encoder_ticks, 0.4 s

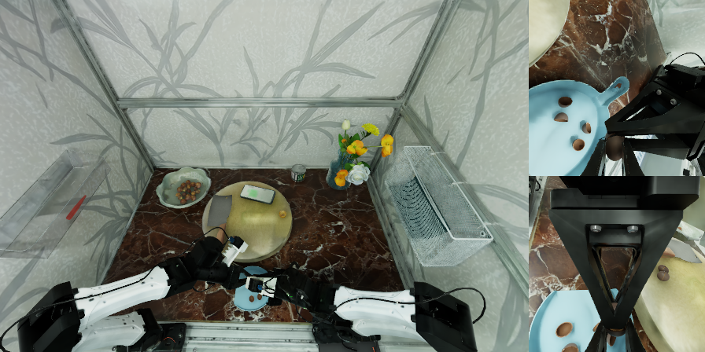R joints 67 57 12 17 5 -24, 132 -29 113, 43 78 -45, 88 -25 39, 18. L joints -51 71 32 -3 28 -37, 134 -5 124, 1 -81 -59, -49 -51 70, 15. Camera -112 -62 888, 67 -1 -75, -3 -100 -2
2806,2694,2189,2242,2103,1780,18,1469,2852,2417,2014,2371,1628,15

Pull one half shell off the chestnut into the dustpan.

2799,2699,2176,2199,2124,1785,5,1506,2797,2416,1925,2385,1652,0
